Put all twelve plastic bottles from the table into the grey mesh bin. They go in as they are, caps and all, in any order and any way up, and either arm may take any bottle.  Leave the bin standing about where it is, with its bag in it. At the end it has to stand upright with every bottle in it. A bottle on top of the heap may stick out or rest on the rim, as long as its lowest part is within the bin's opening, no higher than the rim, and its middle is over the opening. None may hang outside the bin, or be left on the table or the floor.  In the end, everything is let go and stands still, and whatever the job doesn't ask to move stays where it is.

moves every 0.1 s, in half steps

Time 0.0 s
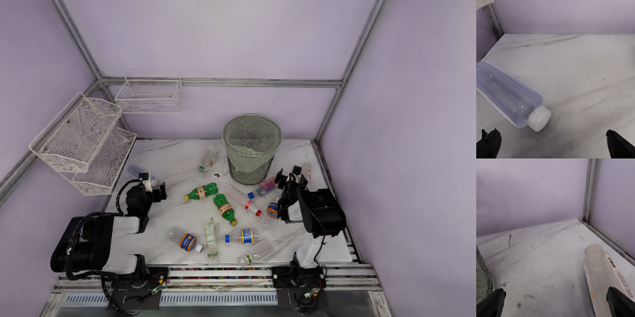C550 R568694391529515595595504470093 L402700376491538592600504508093

R534494471488508489500 L505462497506504493500
R570488441477516478500 L512424495510510486500
R596466412472524473500 L511386488514514487500
R602446403474524473500 L508368485513516491500
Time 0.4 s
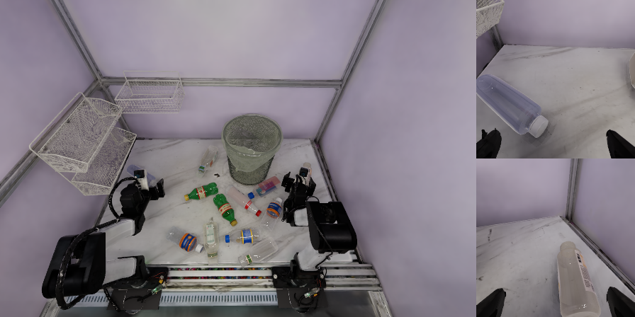C550 R576692384536519591593496464093 L403691374495534594600501505093

R580438406473518477500 L507386473500518498500
R562442408467514482500 L508412459485518503500
R518456418461500491500 L506442448473518508500
R486468431455490499500 L504458443466518512500
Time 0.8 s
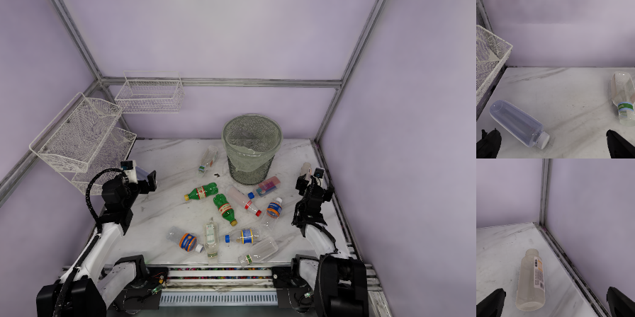C550 R587674368547521586588484456093 L402667370501529596600502499093

R459476441451480507500 L503480439458518512500
R444482441448476510500 L503494435454520513500
R430496433441470514500 L505502427450520510500
R417500426438466518500 L509502422449520508500
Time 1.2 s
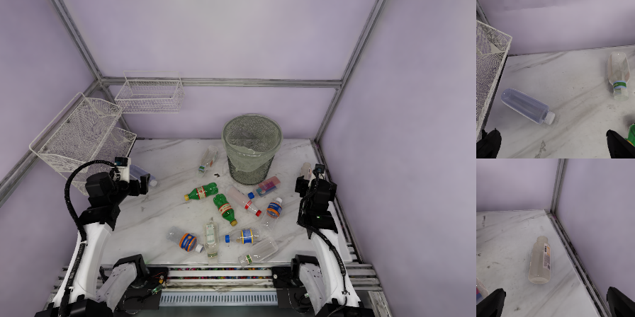C550 R582666362538535586592481467093 L400662363504544590599507493093

R408498414433462521500 L511498412447522506500
R404492403431460522500 L514494407448522504500
R399480391430458524500 L516494399445522499500
R399472383430456526500 L520496392443524496500
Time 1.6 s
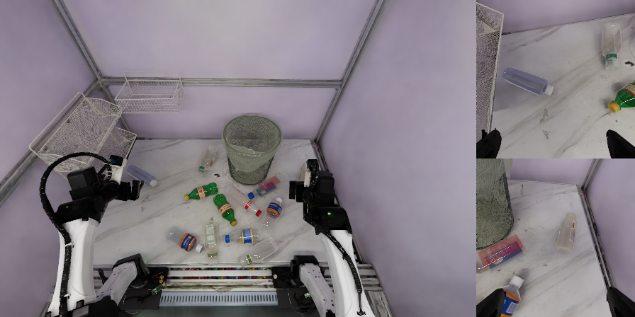C550 R565657351513562577599485495093 L399657351508565576598508484093

R402466386436458526500 L521486390446522493500
R410466389439460522500 L523480390449520490500
R428462423457470516500 L513472421463514491500
R448456452474478512500 L504468451477508494500
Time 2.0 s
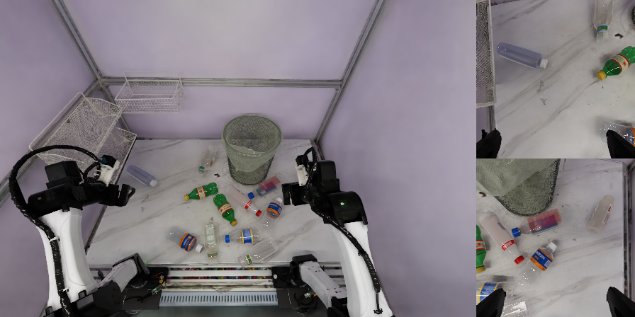C550 R553649341494577563599495516093 L398651340511577562598503479093

R472474471485488509500 L505482472487506495500
R487490478490496506500 L511492480491506496500
R495498480495498503500 L514500485495506495500
R495494486 L513496489499504496500
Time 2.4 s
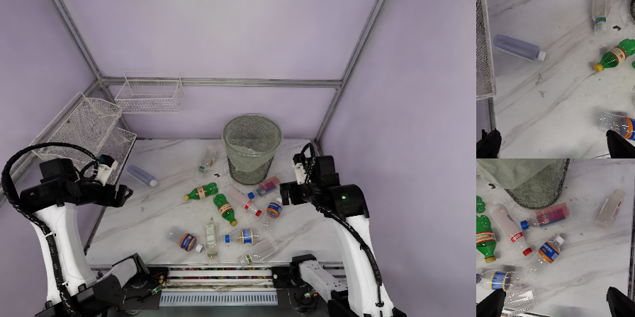C550 R550647339490582557598498520093 L398650338512581557597501478092

R496492491 L510494492
R498490491 L510492494
R498490493 L507492496
R499492496 L505492497
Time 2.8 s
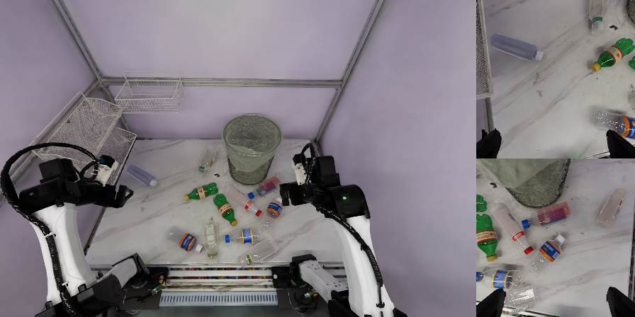C550 R550646338489582557598499521093 L399649337514581557597500476092

R499494498 L502494499
hold
hold
hold
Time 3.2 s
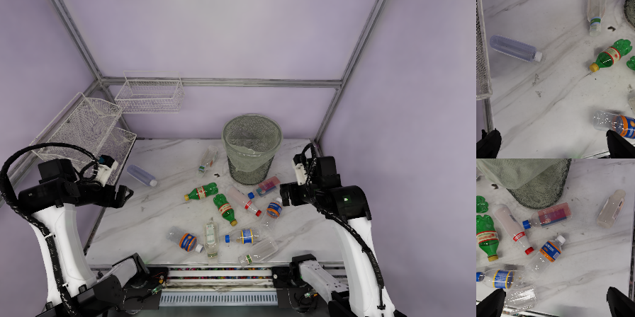C550 R550646338489581557598499521093 L399649337515581557597499476092

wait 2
R461522515501492502495
R423542531503484505495
R384574536499476504493
R371594541498478501495
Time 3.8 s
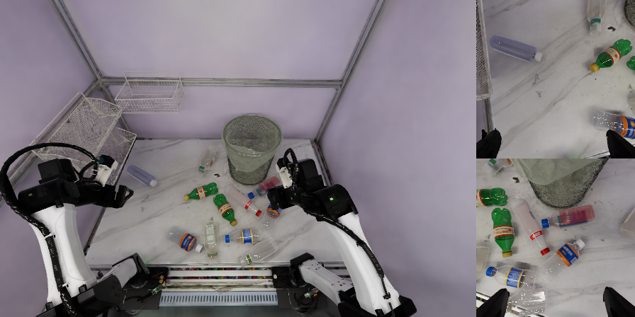C550 R536653338478582553593502536085 L399649337515580557597499476092

R361600538500482502500
R359602538501486502500
R358600533505492503500
R359596531509496504500
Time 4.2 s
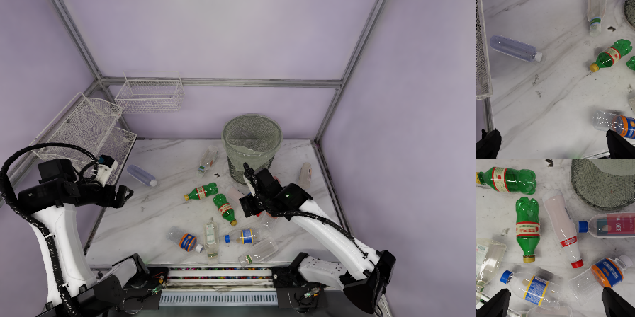C550 R512671339472585544587503550084 L399649337515580557597499476092

R368594526509498504500
R382592521509500504500
R415584510506502499500
R442580502501500494500
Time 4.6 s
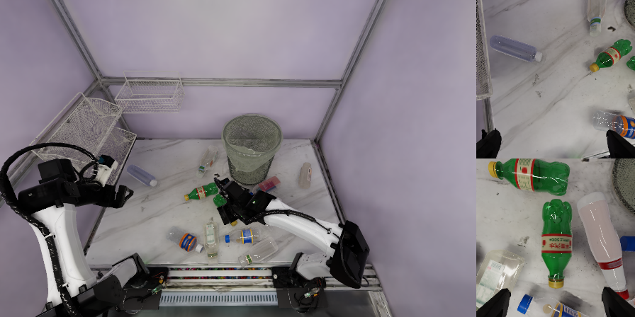C550 R493686338470586542584502555084 L399649337515580557597499476092

R472554504501502494500
R494532509503504495500
R503518511505506497500
R508516510503506495500
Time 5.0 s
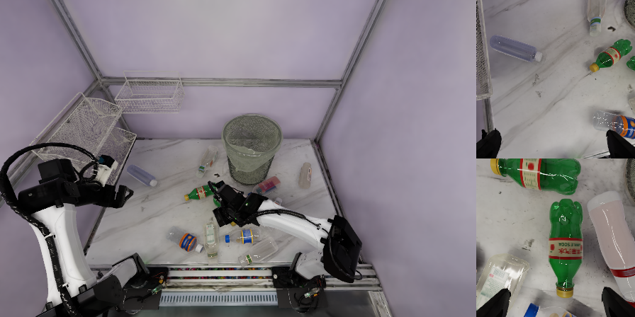C550 R490689338470586541584503555084 L399649337515580558597499476092

R509518506503504495500
R509518506501504494500
R509518504501502494500
R505514503
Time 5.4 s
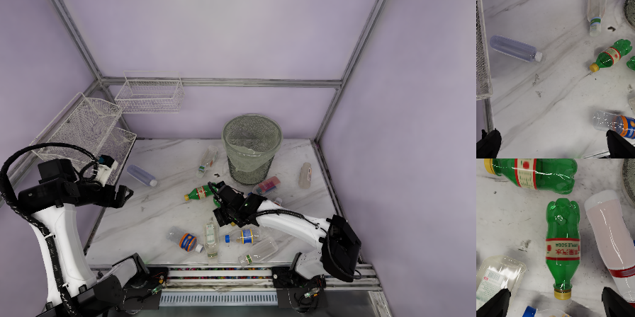C550 R491690339472586543584501554084 L399649337515580558597499476092

R504508501
hold
hold
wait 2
R483530529504500507500
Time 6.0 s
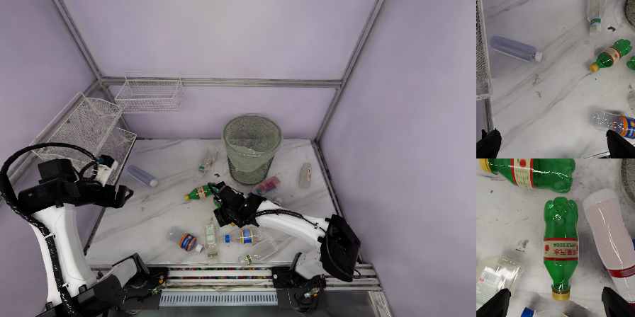C550 R491691339473586543585500553084 L399649337515580558597499476092

R465558557510502517500
R465590557509502513500
R471596551506500510500
R481572528501498504500
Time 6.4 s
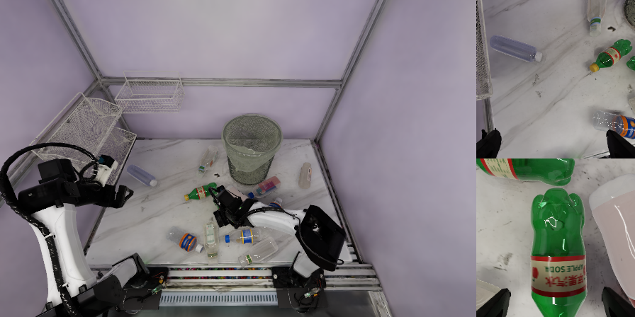C550 R490706344474586544586499552084 L399649337515580558597499476092

R490554516498498501500
R493526511498498501495
R494510507500498502495
R495500505499498504490
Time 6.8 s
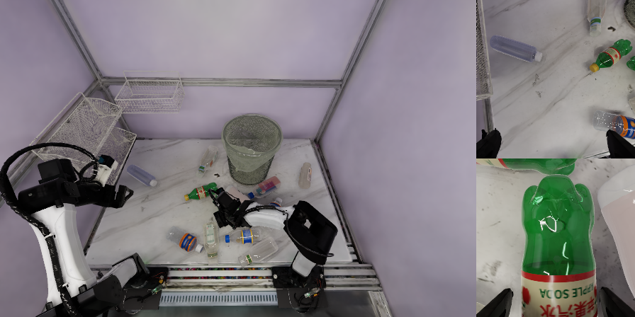C550 R489713346475586544586499552078 L399649337515580558597499476092

R497498503499498504490
R500500502500498502490
R500500502498498501490
R500500500498498501490
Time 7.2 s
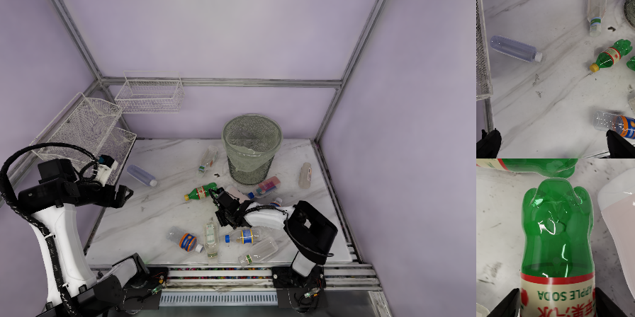C550 R489713346474586544586499552062 L399649337515580558597499476092

R498498500498498501490
R498498500500498502490
R498498500500498500490
R498498500500500500490
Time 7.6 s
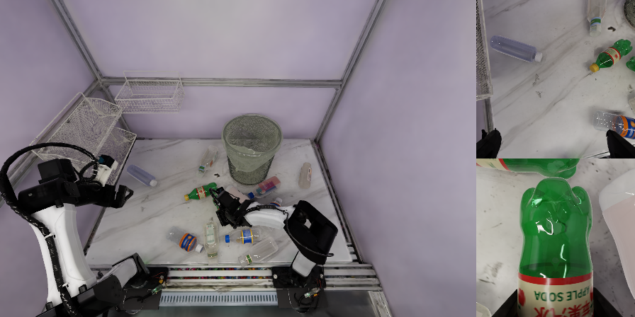C550 R489713346474586543585500553058 L399649337515580558597499476092

R500498500500500500495
R500498500500500500495
R500498500500500500495
R500498500500500500505
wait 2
R515454487493498494500
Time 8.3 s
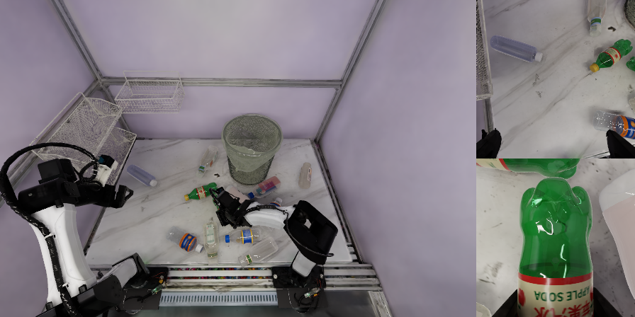C550 R489713346474586543585500553058 L399649337515580558597500476092

R531410475487496486500
R520356484489490493500
R502320500497486505500
R492320517501482513500
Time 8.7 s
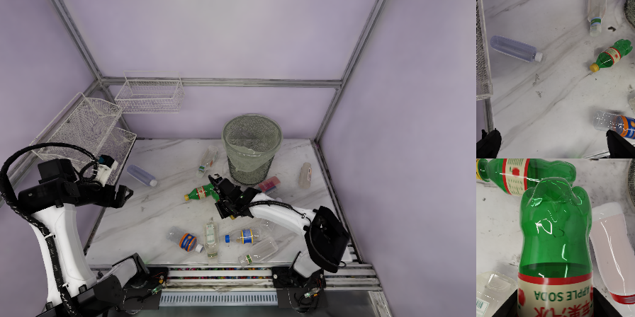C550 R488691347470586541583502556058 L399649337515580558597500476092

R491336520501480513500
R492342525505478514500
R489338528508476516500
R492336539517478516500
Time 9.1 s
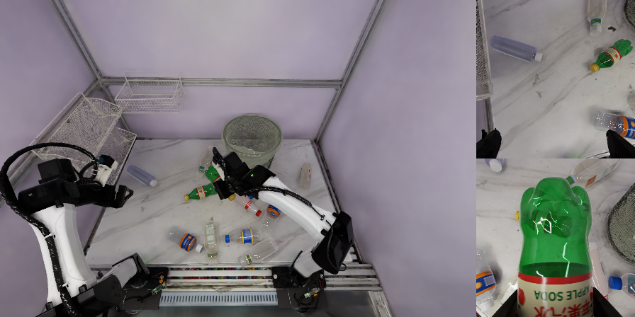C550 R486662354457579543577507563058 L399649337515580558597500476092

R496340549521480515500
R513356567525486506500
R525366582531492501500
R546388606535502490500
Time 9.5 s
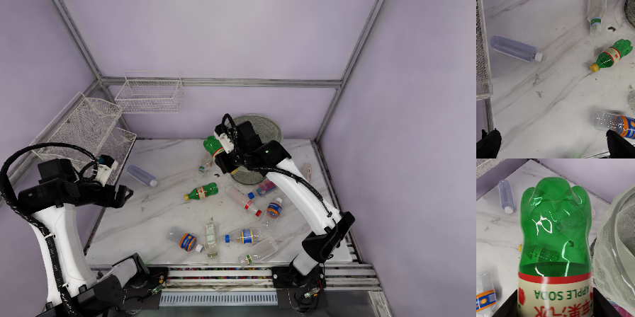C550 R487638365450569552574504567058 L399649337515580558597500476092

R563408620537508482500
R579452632529514474500
R590490639523518466500
R587544626505516464500
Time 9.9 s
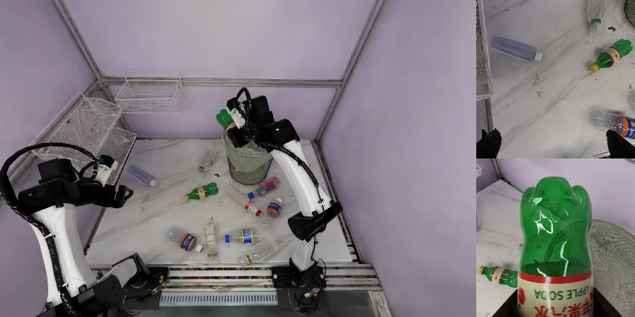C550 R501625389461562568579485559058 L399649337515580558597500476092

R577578614492514465500
R564602592483508469500
R556610575478506470500
R544610556478502474500
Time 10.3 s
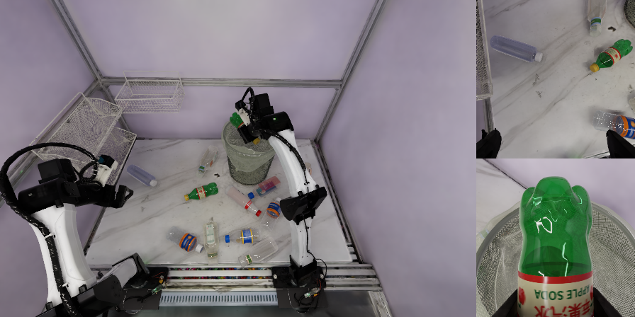C550 R511641405475573564580478556058 L399649337515580558597500476092

R536604546479500476500
R530606530475496477500
R527612523472494479500
R519616513470490478500
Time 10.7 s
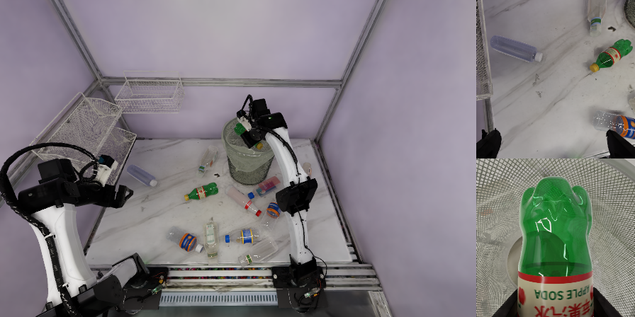C550 R515656410482582554577477560058 L399649337515580558597500476092

R512620501468488478500
R503618497470484480500
R499618496472482481500
R501624502476484482500
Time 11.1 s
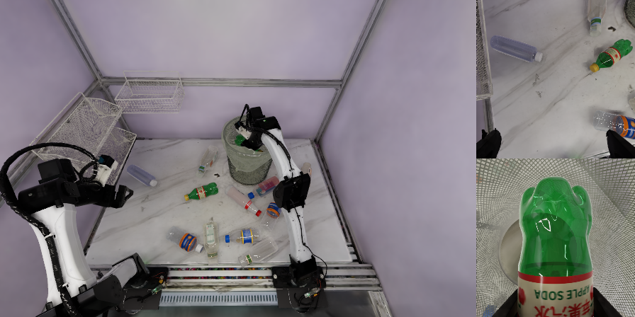C550 R517675410488591539570480569058 L399649337515580558597500476092

R504628509480484483500
R515624516485488484500
R525616525492492484500
R530594513491496485500
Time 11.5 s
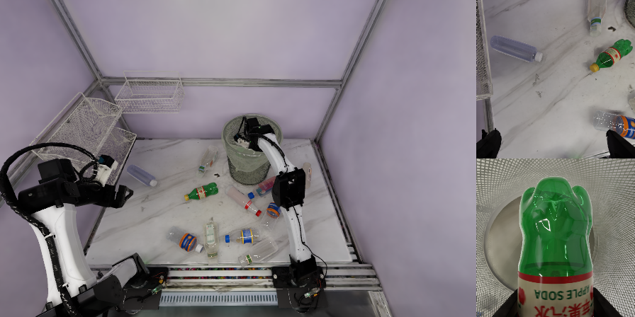C550 R518691410492595529564482575058 L399649337515580558597500476092

R530576505490498489500
R518548500494500492520
R508532500495500495520
R504520501497500497513
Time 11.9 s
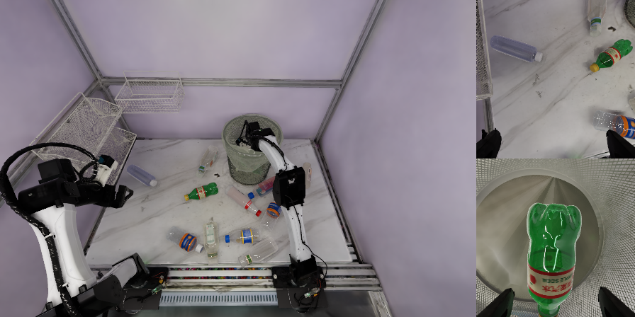C550 R522698410495596526563482576077 L399649337515580558597500476092

R502518500
R502518500
R502518500
R485476503507502506500
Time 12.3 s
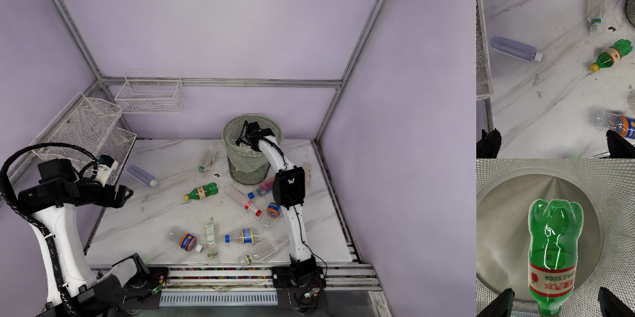C550 R522699410496597526563483576077 L399649337515580558597500476092

R466430506515504516500
R453388509523504522500
R448352510530506528500
R446332503534508531500
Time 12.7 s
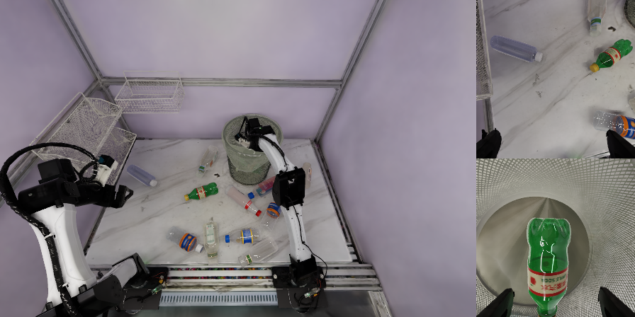C550 R519693413492594532566481573077 L399649337515580558597500476092

R448322494535510533500
R460320488535514535500
R468320486533516535500
R481330483530522536500
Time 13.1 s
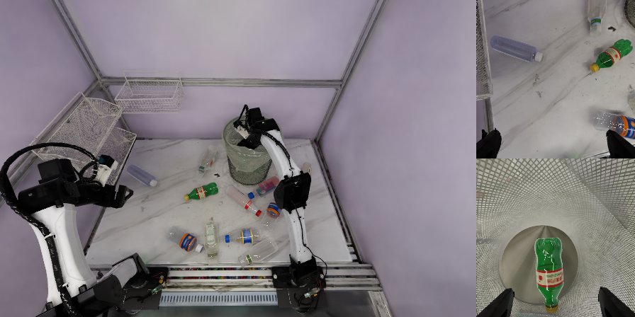C550 R514670414482586548573479565077 L399649337515580558597500476092

R489338477526526535500
R507356454516532535500
R518360445512538536500
R532368421506542534500
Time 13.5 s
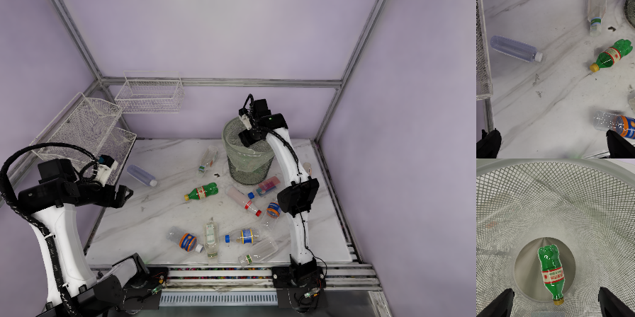C550 R515654410478579557584486552077 L399649337515580558597500476092

R546374406502548535500
R541394409503538530500
R533414424505528524500
R520446451503518515500
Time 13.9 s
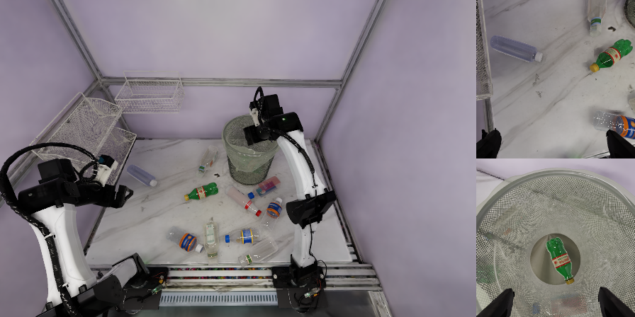C550 R519639398477576561592497538077 L399649337515580558597500476092

R512470474502512509500
R507484487501508504500
R507484489503506505500
R507482489503504503500
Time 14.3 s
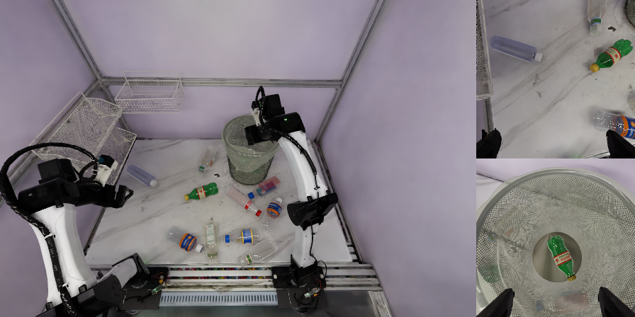C550 R520639397478576561593499536077 L399649337515580558597500476092

R507482489503504503500
R506474491505504503500
R504476491505502503500
R504480493
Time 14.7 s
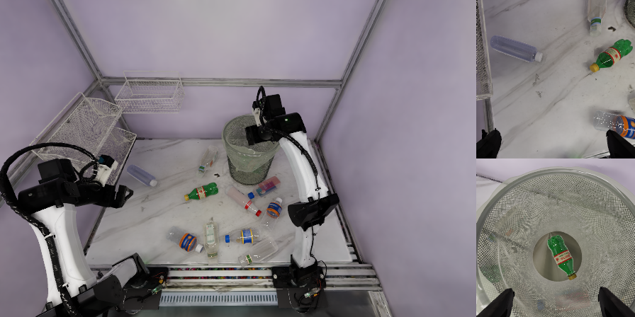C550 R520638396478575562594500534077 L399649337515580558597500476092

R503486497
R500494500
hold
hold
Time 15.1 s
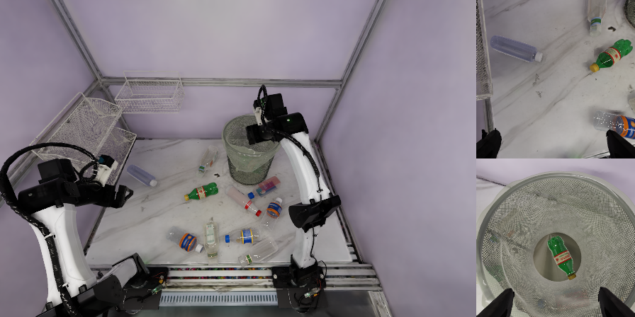C550 R521636395477575563594500534077 L399649337515580558597500476092

R499502504
R499506504
R499508504
R497508503
R497508503
R497508503
R497508503
R550492490502512500500
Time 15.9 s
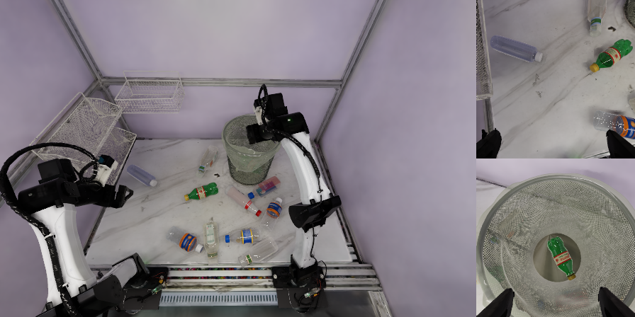C550 R521635395478574563594500534077 L399649337515580558597500476092

R600476477504524501500
R648470466508536502500
R665448456516542504500
R661456455520544503500
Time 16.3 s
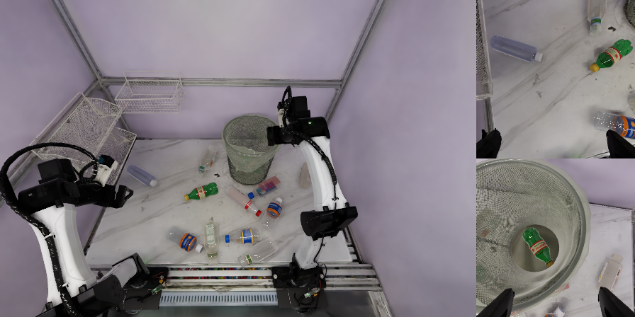C550 R545635391490575565599500515077 L399649337515580558597500476092

R655474466520546503500
R648528485510546500500
R642564500504546499500
R617610518498540501500
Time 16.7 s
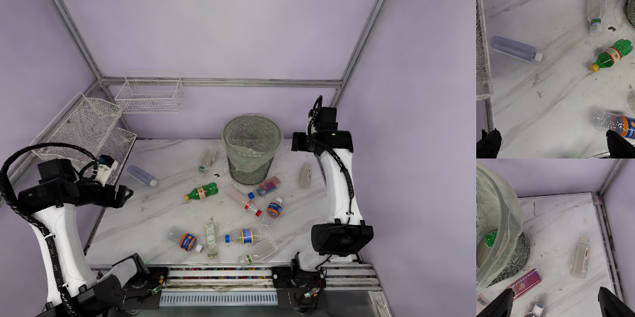C550 R570642386507576565599500489077 L399649337515580558597500476092

R596634530496534501500
R572642534498528501500
R561640537500524502500
R552636539500520500500
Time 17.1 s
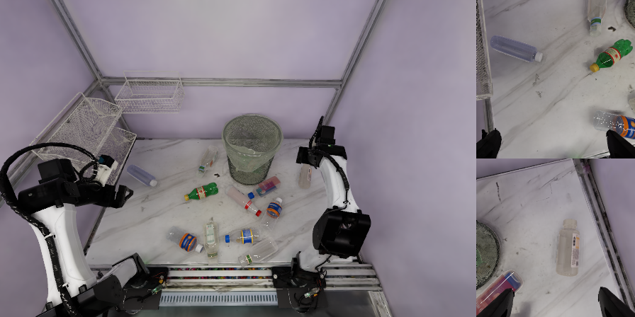C550 R581669388514582556597500475077 L399649337515580558597500476092

R546638538498518501500
R532622520494514501500
R521606505489510502500
R512562501494506501500
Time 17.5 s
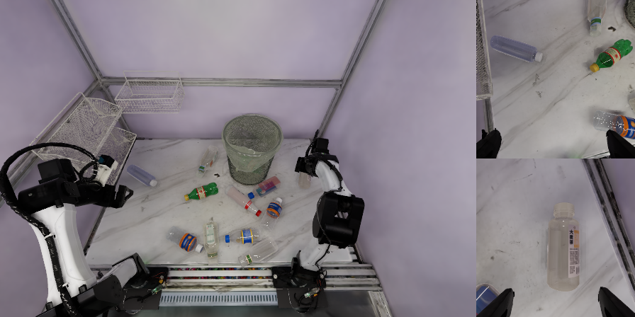C550 R585689390515587548595500470077 L399649337515580558597500476092

R510528502
R508508502
R504504499
R503506497
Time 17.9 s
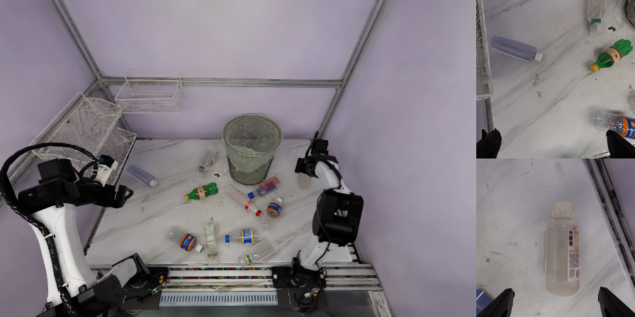C550 R586691390515586548595500469077 L399649337515580558597500476092

R503506497
R503506497
R503504497
hold
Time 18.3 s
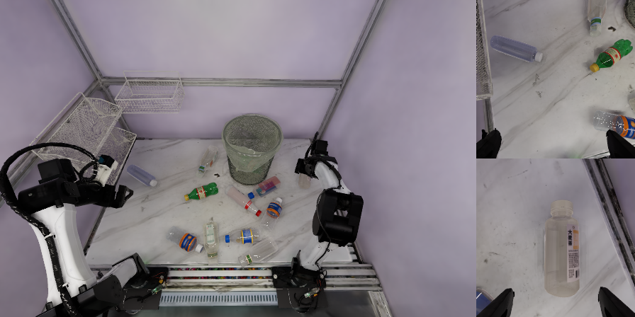C550 R586692390516587548595500468077 L399649337515580558597500476092

hold
hold
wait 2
R520524536509502498500
R542548572517502496500
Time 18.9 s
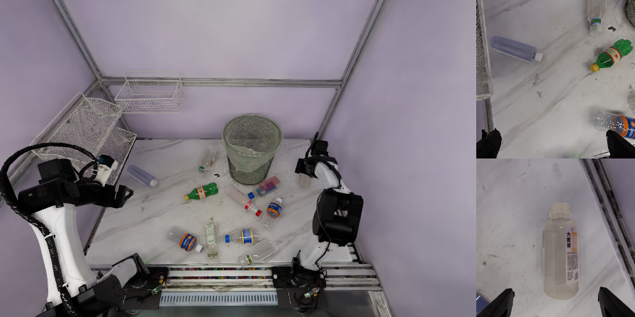C550 R587692391517586548595500468077 L399649337515580558597500476092

R541586576513502497500
R526614562
R505600532498496501500
R496580516493496502500
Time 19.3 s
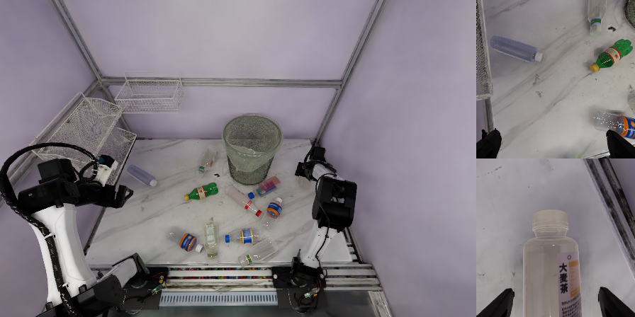C550 R593709398519586548594499465077 L399649337515580558597500476092

R495542513498496501495
R493520511500496500495
R494510509500496500490
R493510504500496502490
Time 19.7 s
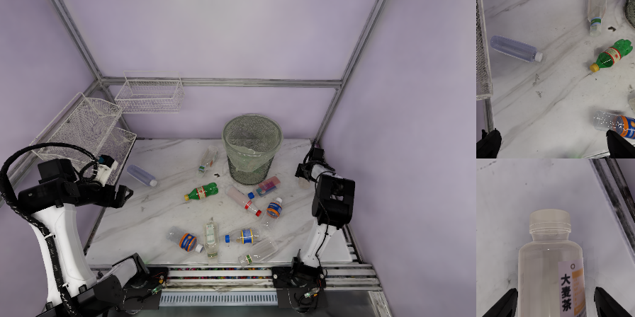C550 R593712399519585548594499465067 L399649337515580558597500476092

R491512502498496501490
R491512502498496501490
R491512502498496501490
R494510501498496501490
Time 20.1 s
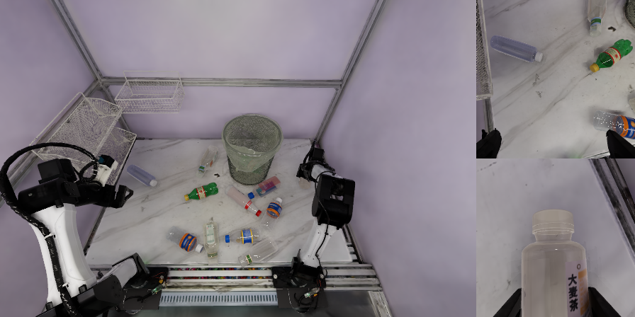C550 R593712399519585549594499465056 L399649337515580558597500476092

R496510499498496501490
R496510499498498501490
R496510499498498501495
R497510497496498501495
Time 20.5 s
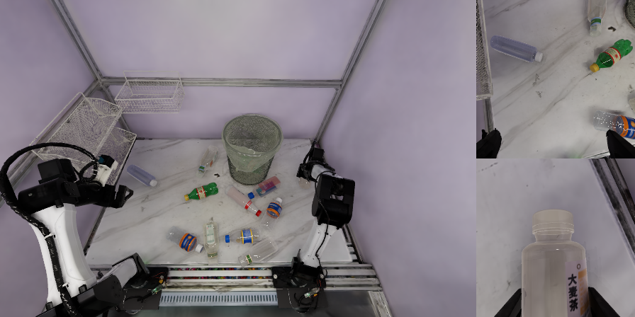C550 R593712400519585549594499466056 L399649337515580558597500476092

R499510498496500501495
R499510496496500501505
R499508494
R498508493
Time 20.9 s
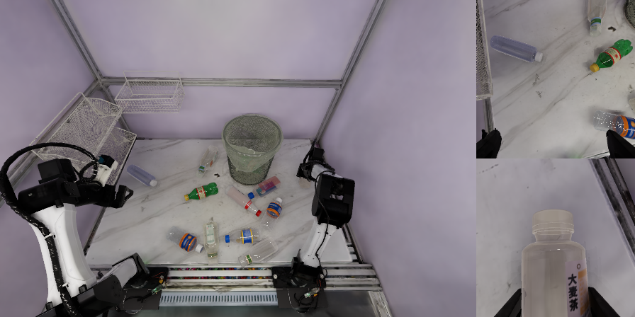C550 R593712400519585549594499466056 L399649337515580558597500476092

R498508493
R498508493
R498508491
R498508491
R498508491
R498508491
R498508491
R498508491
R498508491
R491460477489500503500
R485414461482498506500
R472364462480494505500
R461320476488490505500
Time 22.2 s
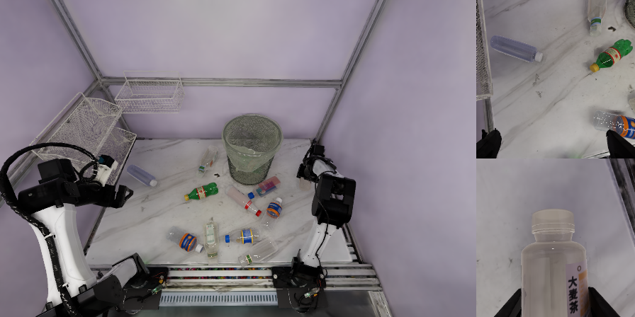C550 R591711395514592537594499466056 L399649337515580558597500476092

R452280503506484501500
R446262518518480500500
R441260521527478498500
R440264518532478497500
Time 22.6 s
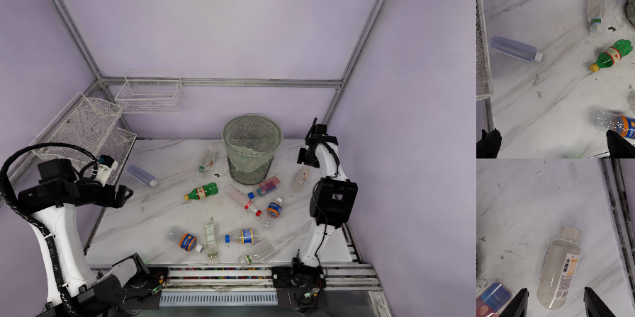C550 R583681398509593537597501475050 L399649337515580558597500476092

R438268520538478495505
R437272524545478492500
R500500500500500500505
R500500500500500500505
